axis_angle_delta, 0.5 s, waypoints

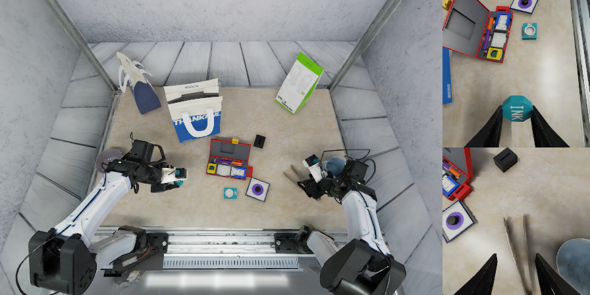R 224 -336 71, 45 31 -83, 50 -86 -5, 58. L 214 174 98, 8 -55 -83, -100 -3 -8, 40. Camera 0 0 850, 43 0 -90, 0 -100 0

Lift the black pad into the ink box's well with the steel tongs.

right position: -1.2 -2.2 -1.0; rotation: -0.54 0.33 0.78 13.9; gripper: 5.8
left position: -1.7 2.9 -1.8; rotation: 0.87 0.46 -0.19 9.7; gripper: 0.0
